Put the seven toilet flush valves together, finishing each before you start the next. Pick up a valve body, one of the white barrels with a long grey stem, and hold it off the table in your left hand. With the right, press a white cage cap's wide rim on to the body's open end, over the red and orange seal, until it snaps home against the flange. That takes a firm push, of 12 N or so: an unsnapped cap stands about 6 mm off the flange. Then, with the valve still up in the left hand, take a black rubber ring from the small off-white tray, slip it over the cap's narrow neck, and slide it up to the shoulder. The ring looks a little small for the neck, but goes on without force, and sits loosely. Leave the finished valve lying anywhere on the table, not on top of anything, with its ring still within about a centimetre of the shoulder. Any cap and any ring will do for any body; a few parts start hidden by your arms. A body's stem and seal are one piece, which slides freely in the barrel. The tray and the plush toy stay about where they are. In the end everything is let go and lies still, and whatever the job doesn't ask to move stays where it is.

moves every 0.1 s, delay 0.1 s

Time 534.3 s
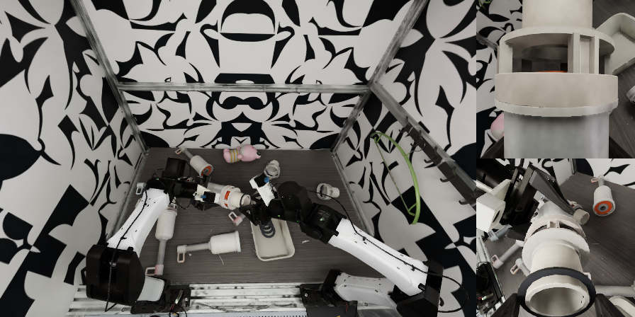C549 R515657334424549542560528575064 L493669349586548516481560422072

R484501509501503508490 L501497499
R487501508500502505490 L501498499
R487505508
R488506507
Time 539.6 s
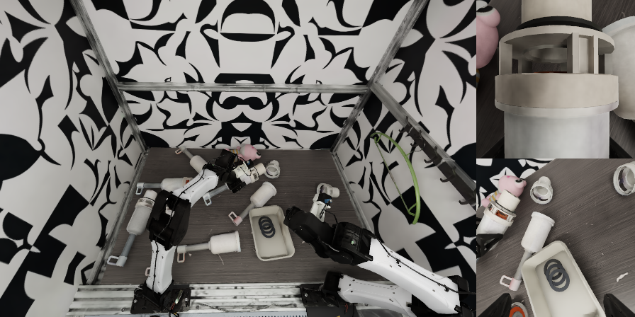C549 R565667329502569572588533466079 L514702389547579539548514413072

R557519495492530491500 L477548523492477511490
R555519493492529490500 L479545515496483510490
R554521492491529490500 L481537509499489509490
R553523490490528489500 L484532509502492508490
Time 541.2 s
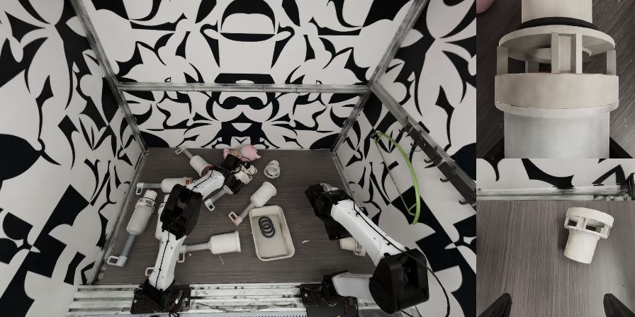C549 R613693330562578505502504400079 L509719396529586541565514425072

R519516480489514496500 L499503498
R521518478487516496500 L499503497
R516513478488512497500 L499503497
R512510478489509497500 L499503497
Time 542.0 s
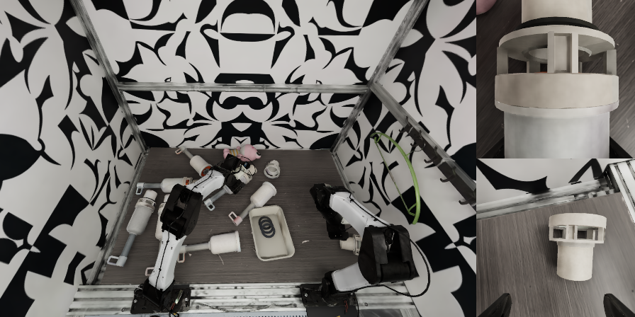C549 R619702329562577486479499402079 L509719396529586542565514425072

R509507477489507498500 L499502498
R508507477488507498500 L499502498
R507505477489506498500 L499502498
R505502477489504498500 L499502498
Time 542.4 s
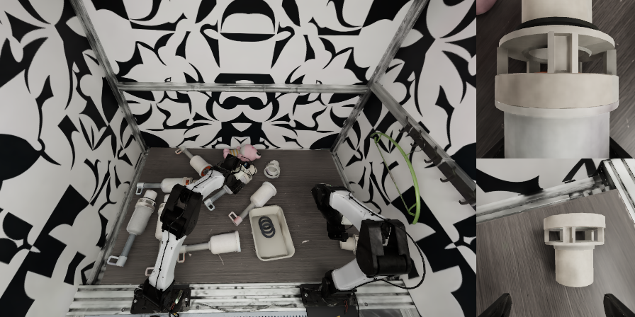C549 R621705329561577481473498404079 L509719396529586542565515425072

R504499478490502498500 L499502498
R504498478489501498500 L499502498
R504498478489501498500 L499502498
R504498477489501498500 L499502498
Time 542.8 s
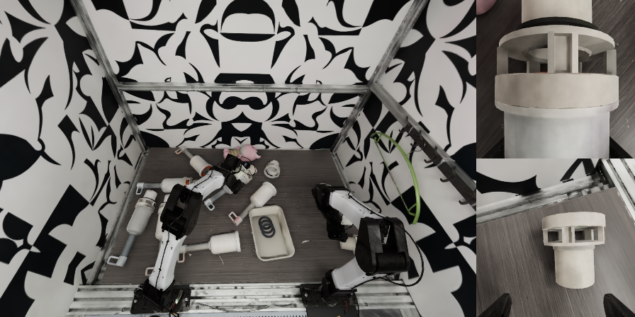C549 R621706329561577480471498404079 L509719396529586542565515425072

R503498478489501498500 L499502498
R503497481490500499500 L499502498
R502496486492500499500 L499502498
R502496490494500499500 L499502498
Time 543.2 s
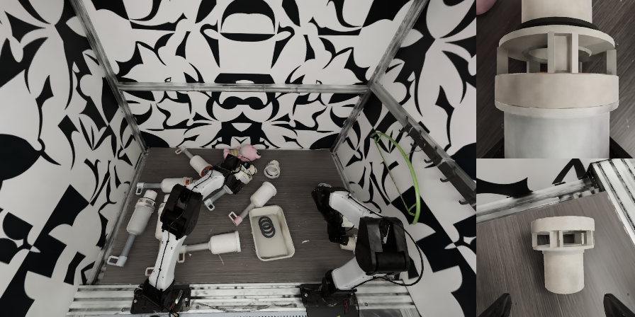C549 R622706325561575475470493405079 L509719396529586542565515425072

R501497494496499499500 L499502498
R501498497 L499502498
R501499500 L499502498
L499502498
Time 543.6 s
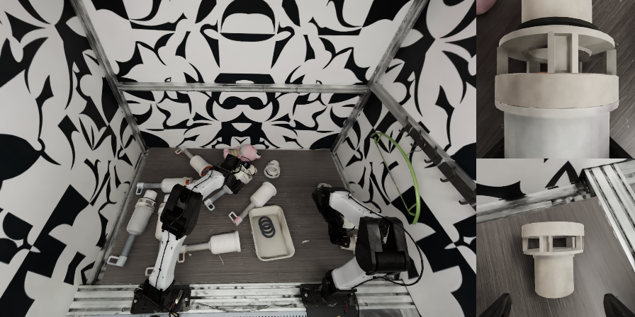C549 R622705323561574472470489405079 L509719396529586542565515425072

R501500502 L499502498
L499502498
L499502498
L499502498
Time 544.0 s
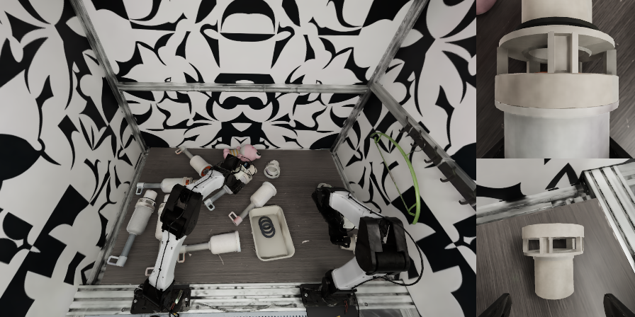C549 R622705323562573472470489405079 L509719396529586542565515425072

L499502498
L499502498
L499502498
L499502499499499500514
L499502499499499500511
L500501499499500500509
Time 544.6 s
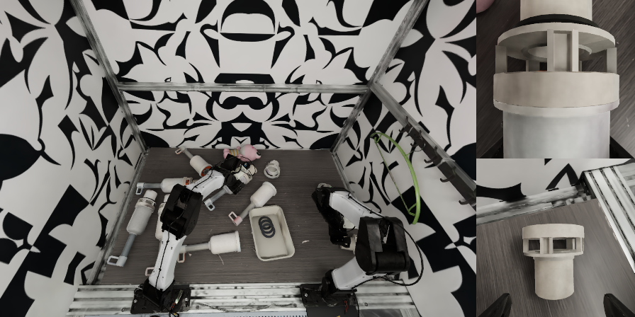C549 R622705323562573472470489405079 L508721395528588540565514425078

L504491509504500498500
L507485514507500496500
L507484514507500496500
R503508499 L505470510506500497500
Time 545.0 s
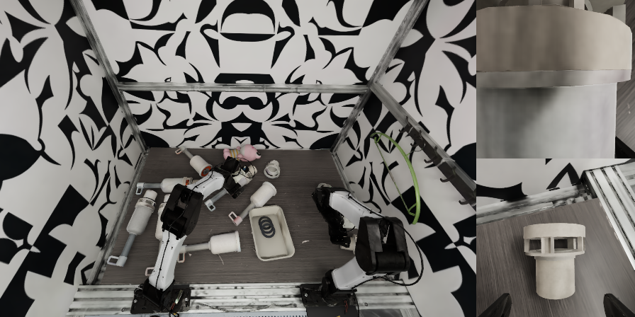C549 R622705323562574473470489405079 L507724392526590536565512425082

R507516498500499500500 L501457504505500497500
R509519498 L499453500504500498500
R510521500 L494448488503502498500
R510522502 L492442481503505498500
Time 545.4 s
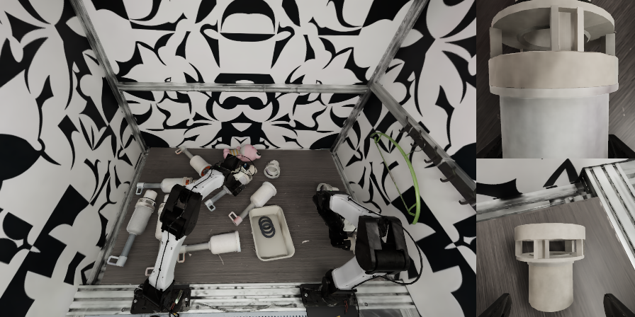C549 R624710321562573471471487405079 L507719393527589538565513425082

R510524501503498500500 L491439476503507498500
R508521502503498500500 L489451466501509498500
R507517504503499500500 L488465457499510499500
R506514506503499499500 L487477450497511500500
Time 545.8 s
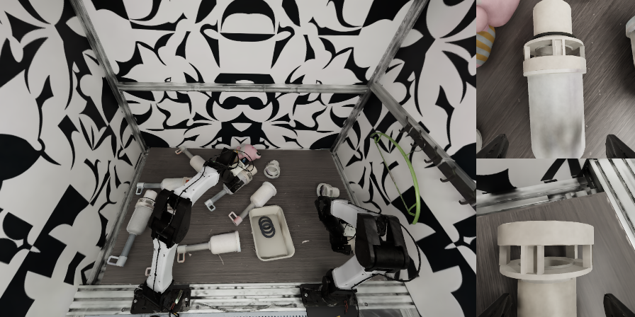C549 R626717319562573471472487405079 L505703388530586540561515422082

R505510505503500499500 L491483462498509500500
R503505504 L493482463499510499500
R503501504 L494482460500511498500
R502500503 L492483452499512498500
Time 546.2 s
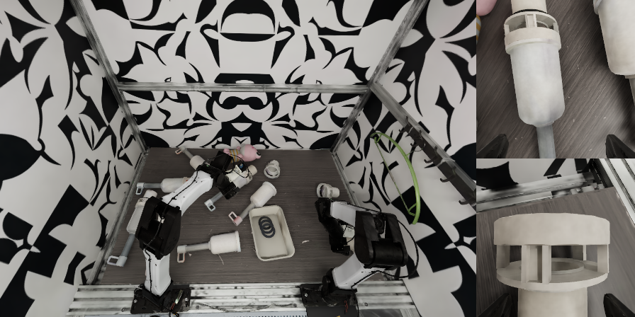C549 R627720320562574473472488405079 L502700377532588535555513418082

R502500502 L495482462500510498500
R502500501 L497482462501510498500
R501500501 L497486458500511498500
L494490449499512498500
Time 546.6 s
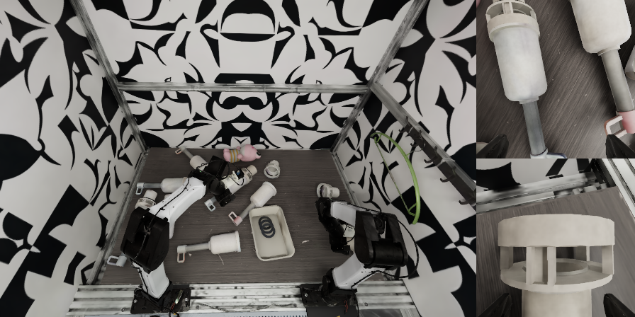C549 R628720320562574473472489405079 L499696366535588532549512414082

L497489460500510498500
L498489460500511498500
L498492458500511498500
L495496449498513498500
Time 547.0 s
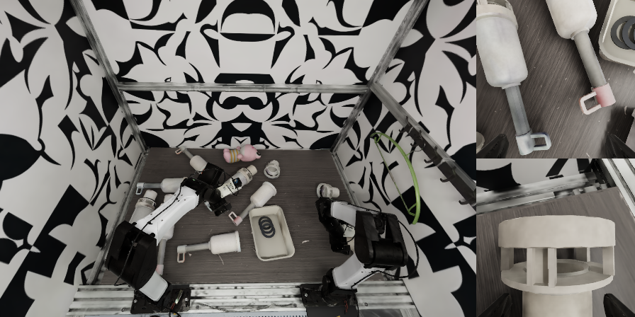C549 R628720320562574473472490405079 L496694355538588529542512410082

L497495458499510498500
L497495459499511498500
L497498456499511498500
L495501448498512498500
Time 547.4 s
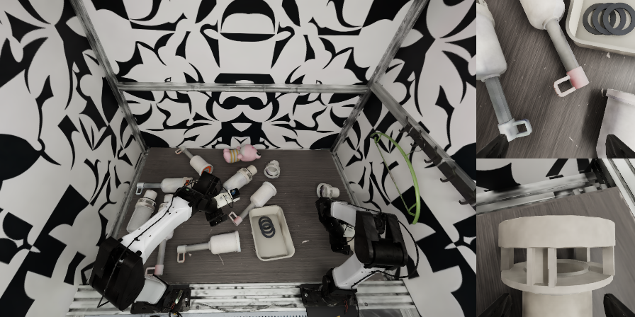C549 R628720320562574473472490405079 L494694344541588526534511407082

L497499458498510498500
L498501459498510498500
L499506461498510498500
L498510457498510499500
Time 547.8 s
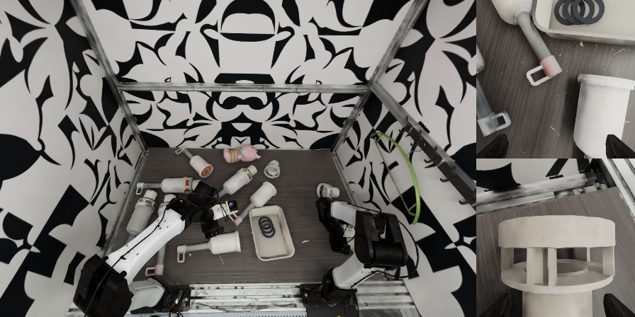C549 R628720320562574473472490405079 L493694332543588522526511404082

L499507461498510499500
L500502473499507498500
L501506480499506498500
L502510483498506498500
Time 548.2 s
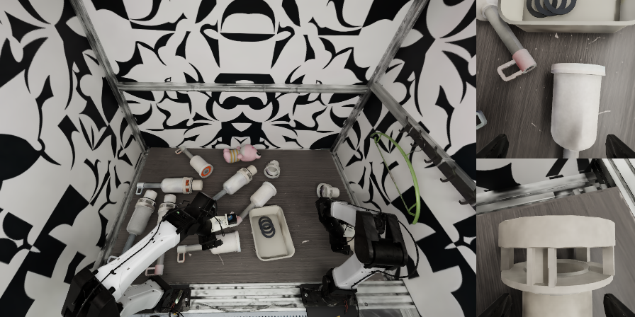C549 R628720320562574473472490405079 L493697323544588518519510402082

L503511484499506498500
L504508487500505498500
L505505489501505497500
L505503491501505497500
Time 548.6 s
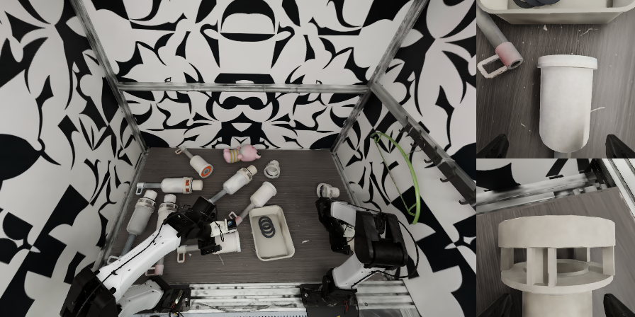C549 R628720320562574473472490405079 L492701320544589514516508402082

L505504491501504497500
L505504491501505497500
L504503491501504497500
L503500493501503497500
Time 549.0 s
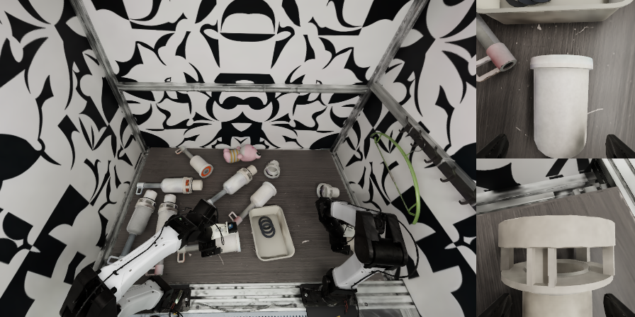C549 R628720320562574473472490405079 L493703318544589513514508401082

L503497494501503497500
L503497495500503497500
L503497494500503497500
L503497494500503497500
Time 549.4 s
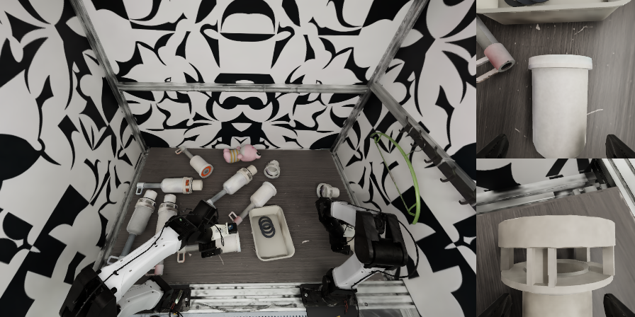C549 R628720320562574473472490405079 L493703318545589513514508401082

L502498495500502497500
L501499496
L501500498
hold
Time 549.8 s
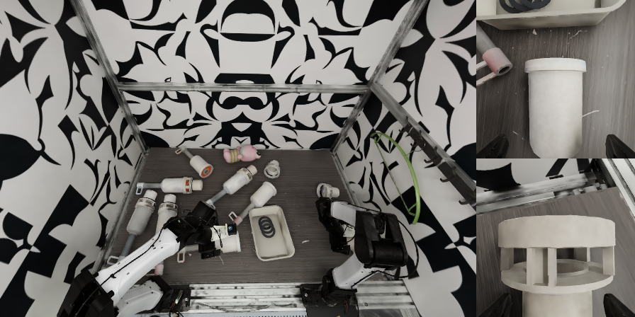C549 R628720320562574473472490405079 L493703317547587513512508401082

hold
hold
hold
L506511503500500500505
L512522506500499500505
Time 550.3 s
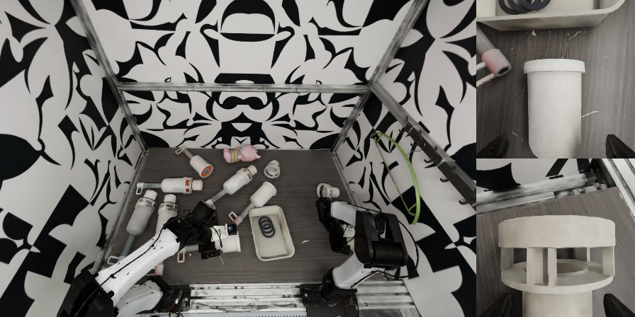C549 R628720320562574473472490405079 L494703317548587513512508401083

L511522506
L510523507
L509518510502497499500
L508519510502497500500
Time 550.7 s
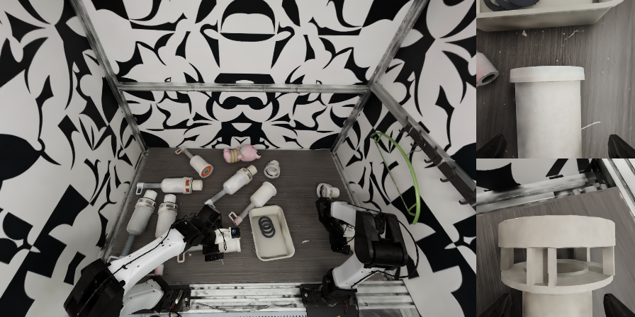C549 R628720320562574473472490405079 L497709317548587511510507401087

L506518509
L505513508
L504511508502497501500
L502511507
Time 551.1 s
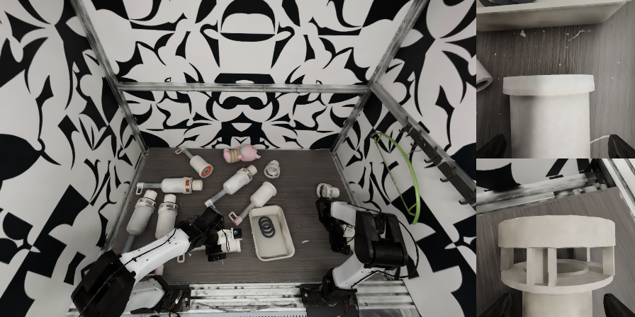C549 R628720320562574473472490405079 L499714318549587511510507401087

L501512507501497501500
L501513506500497502500
L501512506500497502500
L501510505
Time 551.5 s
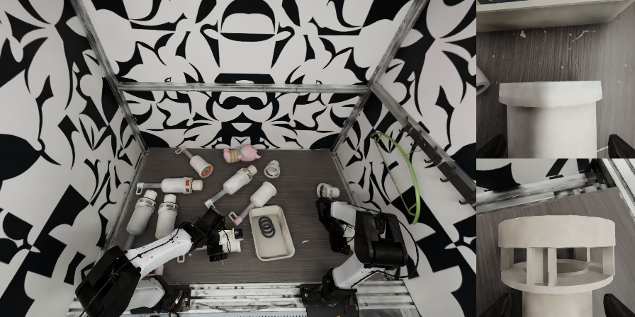C549 R628720320562574473472490405079 L500717319549586512510508401087

L499507504
L498506503
L497505503500498502500
L497505503500498502500
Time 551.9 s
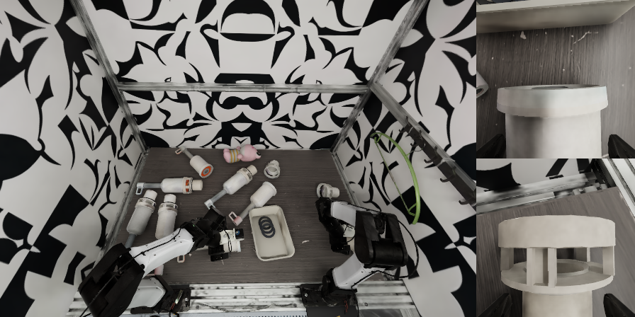C549 R628720320562574473472490405079 L501718319549586512510508401087

L497505503500498502500
L497505502500498502500
L497505501500498502500
L498503501
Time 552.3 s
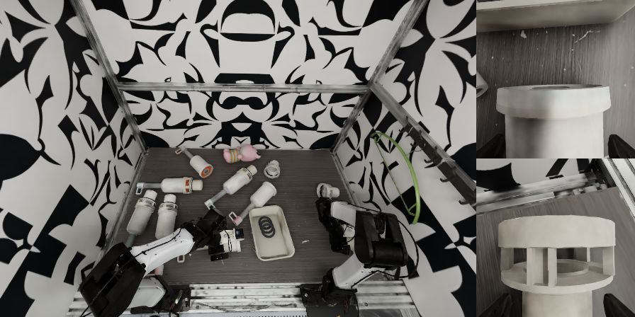C549 R628720320562574473472490405079 L501718319549586512510508401087

L499502501
hold
hold
hold
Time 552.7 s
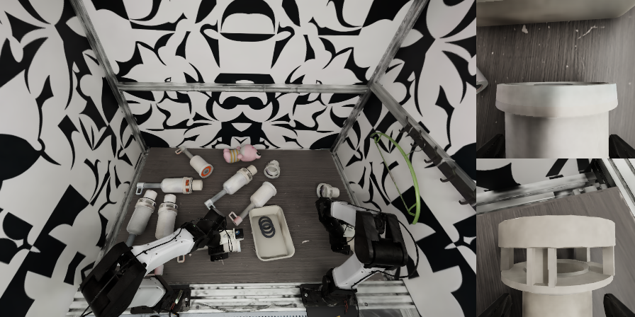C549 R628720320562574473472490405079 L500719320548587513512509401087

hold
hold
R500499500500500500460 L500500500500500500471
R500500500500500500460 L500500500500500500471
R500500500500500500477 L500500500500500500483
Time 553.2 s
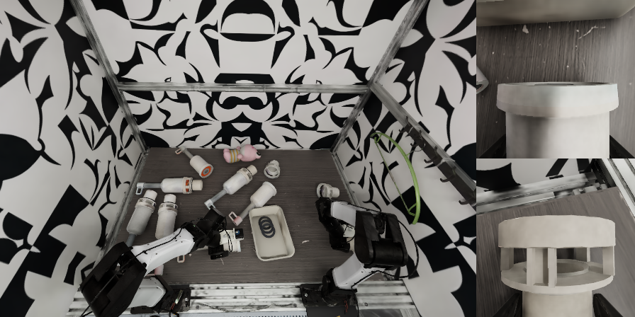C549 R628720320562574473472489405056 L500719320548587513512509401073

R500500500500500500487 L500500500500500500487
R500500500500500500487 L500500500500500500487
R500500500500500500487 L500500500500500500487
R500486500499497501490 L500485500502502500490
R499472501498494501490 L500470501504505499490
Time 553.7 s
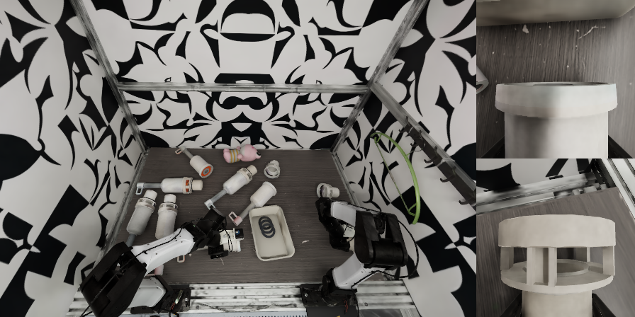C549 R628720320562573473472489405052 L500719320547587513512509401072

R493463501497487503490 L500460508509510498490
R488460499495481504490 L502452517515516495490
R481465496492476504490 L501456525519519494490
R476471494489474505490 L499462528519522494490
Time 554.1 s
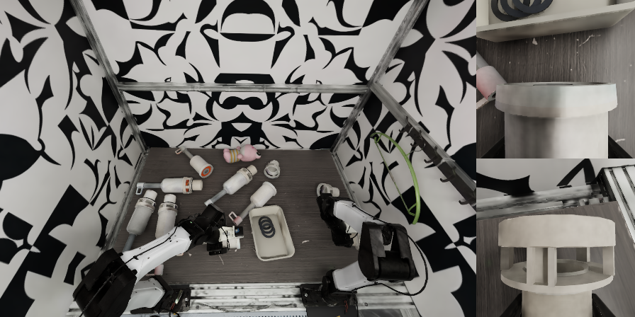C549 R626710322564575481484489402052 L500711323549585516505516401072

R473476495489473505490 L500467530520524494490
R472478495489474505490 L503467532521526493490
R470480495490475506490 L505470534521526493490
R469481495490475506490 L506472535522527493490
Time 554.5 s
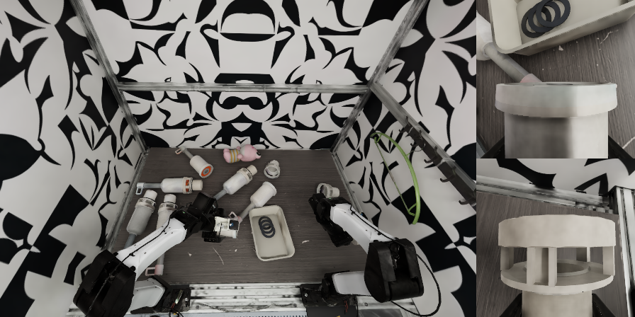C549 R618703322565575493512480403052 L497704333556580521489532406072

R468483495491475507490 L506470536523527492490
R467484495491476507490 L507468537524527491490
R467485495491476507490 L507467537524527491490
R467486496490476507490 L507466536525527491490
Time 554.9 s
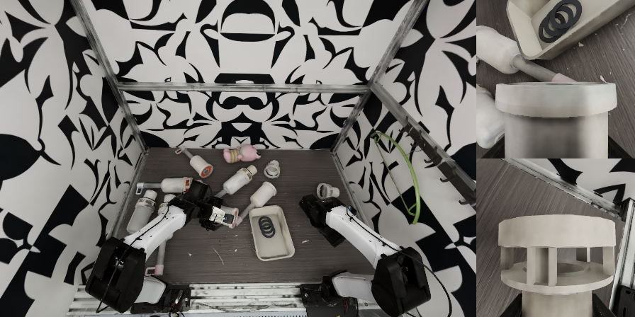C549 R608698323562578504539473412052 L496700344563575521472548417072

R467487495491476507490 L507471524519521492490
R466488495491476507490 L507477511513515494490
R466488495491475507490 L507483501508510495490
R466489496491476507490 L506485500505507495490
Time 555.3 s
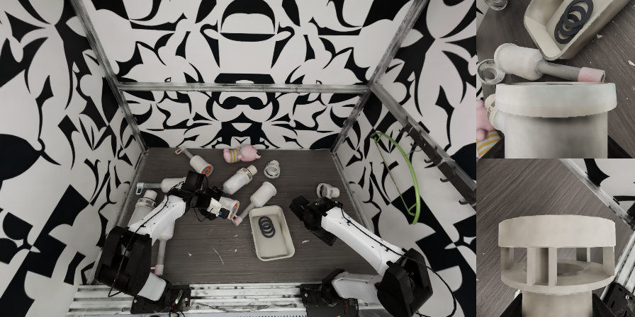C549 R597695324557581513561469427052 L497696352569569521461560430072

R466489496491476507490 L506486501503505496490
R465490496491475507490 L505487501503504496490
R464491497491475507490 L504488502502503496490
R464492497490475507490 L502493500501502498490
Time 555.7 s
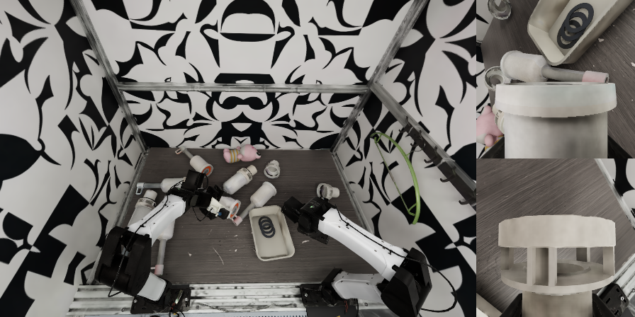C549 R587691324548585521579468448052 L498694352572566520460564434072

R464492498490474507490 L500496500
R463494498490474506490
R462494498490473506490
R461495499490473507490
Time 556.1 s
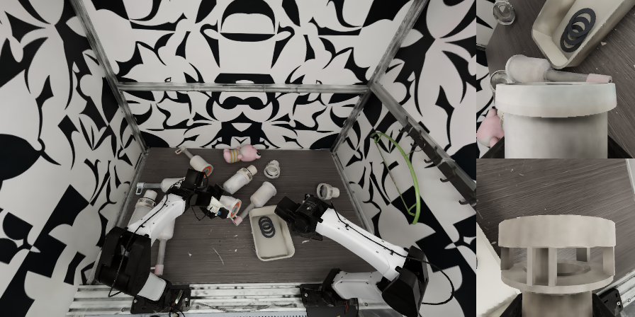C549 R576689325539589525591468473052 L499693352573565519460565435072

R460494500490473507490
R459494501490473508490
R457495502491473508490
R456495502491472509490
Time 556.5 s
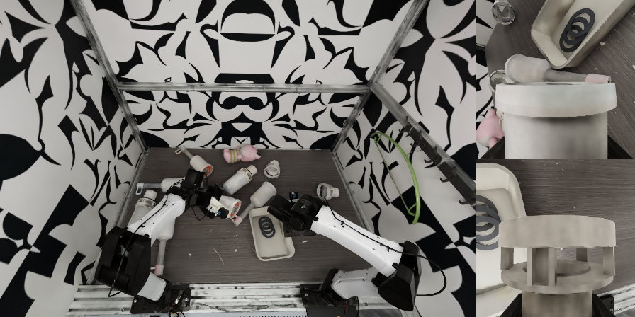C549 R566687325529592525595470500052 L499693352573565519460564435072

R455496502491472510490
R454495502492472510490
R453495503492472510490
R452495503492471511490
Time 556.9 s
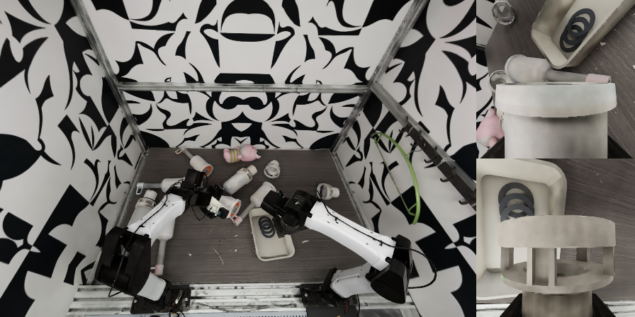C549 R556686326520595522593474527052 L499693352573565519460564435072

R452495504491471511490
R452495504491471511490
R451495505492470511490
R451495505492470512490
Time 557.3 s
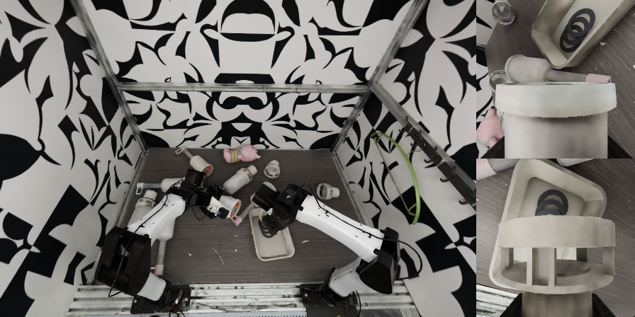C549 R545685328511598517584482551052 L499693352573565519460564435072

R454496505492471512490
R457496505493474511490
R463496504493478511490
R472496502495484509490
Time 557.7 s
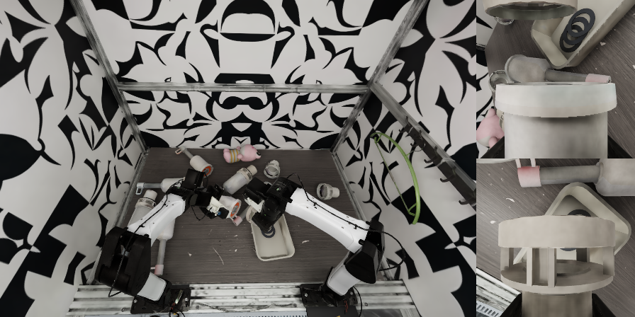C549 R535685330502599511569490571052 L499693352573565519460564435072

R476496501496489509490
R479496502497492508490
R479497503497493507490
R480498504497494507490
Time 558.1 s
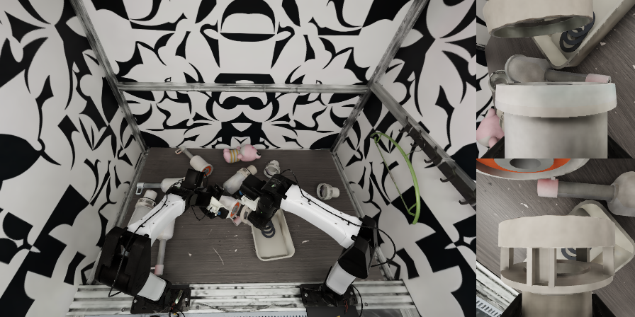C549 R530684332499600509561494579052 L499693352573565519460564435072

R481498503497494507490
R482498503497495507490
R482497503497495507490
R485496502497497507490
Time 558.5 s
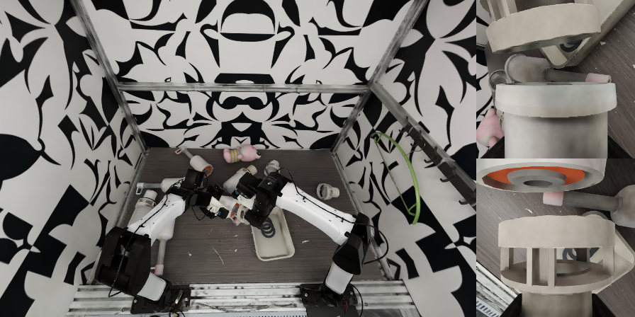C549 R527685333498600508558495581052 L498693352573565519460564435072

R488497500498498506490
R490497499498498506490
R491496499498499506490
R491496499498499506490
R491496499498499506490
